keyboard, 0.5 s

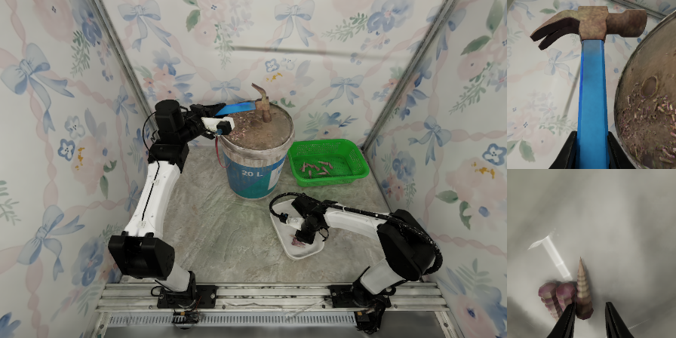R 204 860 336, -12 99 5, 42 0 91, 28. L -96 406 567, 69 2 73, 19 96 -20, 25. Camera 884, 0 78 63, 100 -1 0

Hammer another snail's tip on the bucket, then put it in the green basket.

R> d2 f1 e1 x5 L> x25
